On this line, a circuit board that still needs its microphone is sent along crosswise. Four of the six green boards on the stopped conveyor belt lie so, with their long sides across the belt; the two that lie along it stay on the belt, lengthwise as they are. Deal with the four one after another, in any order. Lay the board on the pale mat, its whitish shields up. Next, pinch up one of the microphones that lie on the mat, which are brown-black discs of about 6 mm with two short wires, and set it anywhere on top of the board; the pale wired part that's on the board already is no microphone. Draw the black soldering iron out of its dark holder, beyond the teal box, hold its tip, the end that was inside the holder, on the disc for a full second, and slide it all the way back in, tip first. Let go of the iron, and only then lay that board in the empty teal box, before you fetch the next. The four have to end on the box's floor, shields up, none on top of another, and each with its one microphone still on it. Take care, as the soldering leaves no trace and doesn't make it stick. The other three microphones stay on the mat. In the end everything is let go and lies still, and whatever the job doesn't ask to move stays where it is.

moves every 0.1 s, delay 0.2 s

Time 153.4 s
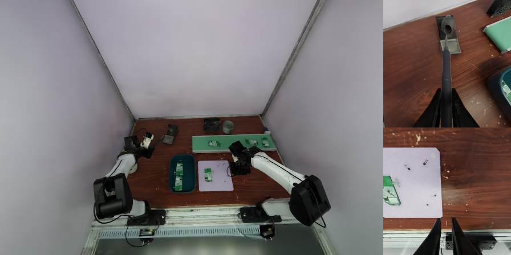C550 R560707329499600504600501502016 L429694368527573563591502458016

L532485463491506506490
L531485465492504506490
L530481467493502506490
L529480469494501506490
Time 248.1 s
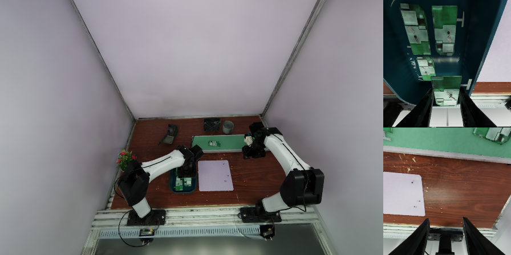C550 R580692347499600504599501510055 L487707324499600494600501503043

L502526501
L504523503
L504521503
L503521502
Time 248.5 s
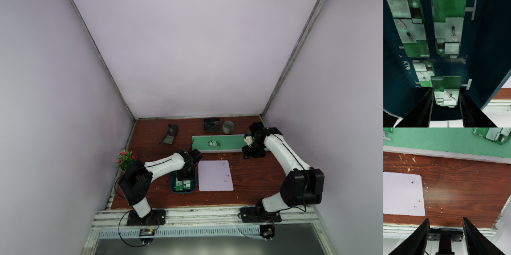C550 R580692347499600504599501510055 L486715323499600494600501502043

L502519501
L502516501
L502515501
L501515500
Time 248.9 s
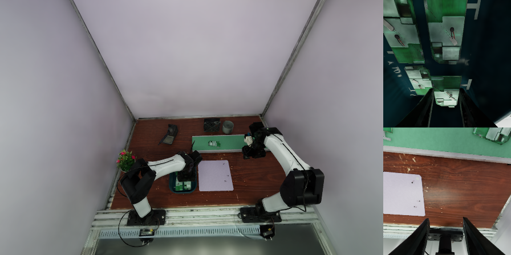C550 R580692347499600504599501510055 L486719323500600495600500502043

L500514500
L499513499
L500511500
L499509499
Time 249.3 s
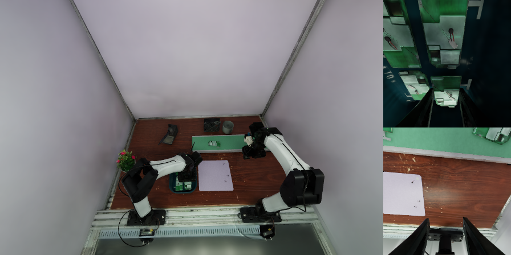C550 R580692347499600504599501510055 L487722324500600495600500502043

L499508499
L498507498
L498507498
L498507498
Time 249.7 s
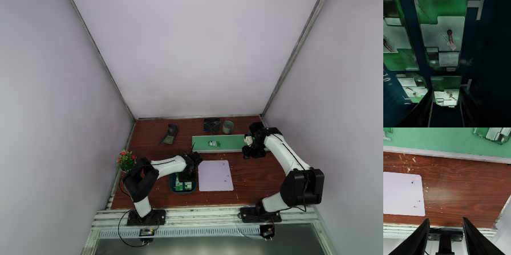C550 R580692347499600504599501510055 L487722324501600496600499502043

L498506498
L499503499
hold
hold
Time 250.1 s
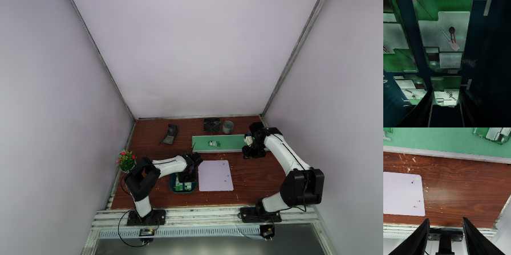C550 R580692347499600504599501510055 L486724323499600494600501502043

hold
L500500500500500500514
hold
L500500500501500500496
L500500500501500500491
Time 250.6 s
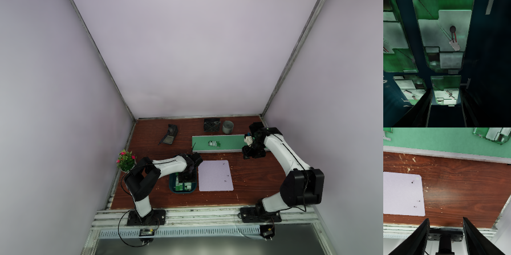C550 R580692347499600504599501510055 L486724323499600494600501502056

hold
hold
hold
hold
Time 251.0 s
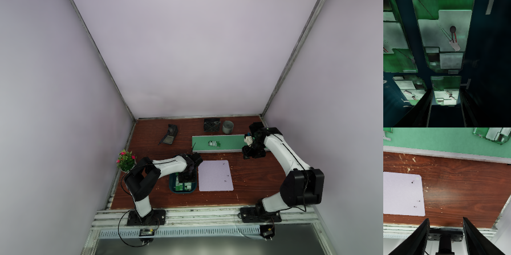C550 R580692347499600504599501510055 L486724323499600494600501502047

L500492500
L500484500
L499466500
L499449502
L496432504
L490426503
L486448499
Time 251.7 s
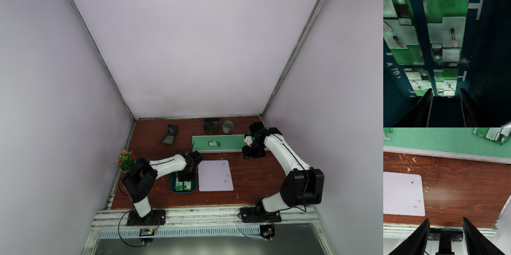C550 R580692347499600504599501510055 L487714325500600496600500502047

L486471495497501503500
L489489493496501504500
L493494495497501503500
L497494499
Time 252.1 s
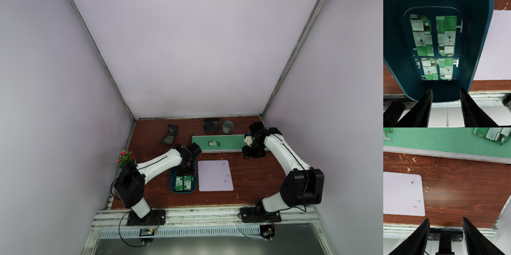C550 R580692347499600504599501510055 L485702325500600495600500503047

L499494501
L500495502
L500497501
hold
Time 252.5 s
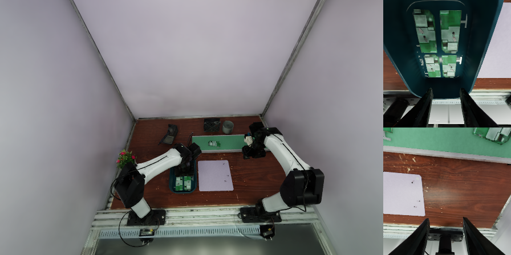C550 R580692347499600504599501510055 L484701324499600494600502502047

hold
hold
hold
hold
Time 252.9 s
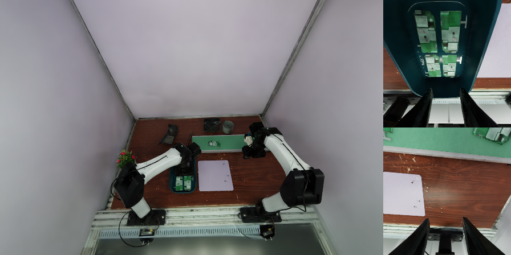C550 R580692347499600504599501510055 L484701324498600494600502502047

hold
hold
hold
hold
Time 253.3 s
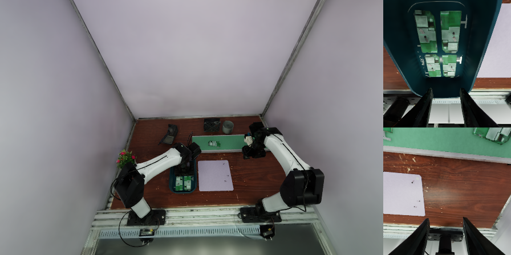C550 R580692347499600504599501510055 L484701324498600494600502502047

hold
hold
hold
hold
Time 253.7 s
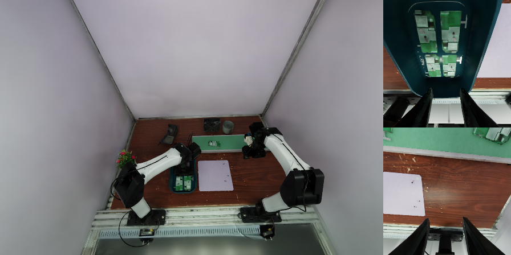C550 R580692347499600504599501510055 L484701324498600494600502502047

hold
hold
hold
hold
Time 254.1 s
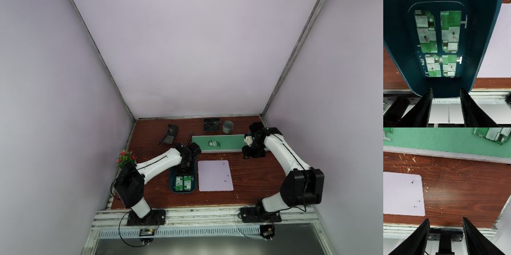C550 R580692347499600504599501510055 L484701324498600494600502502047

done
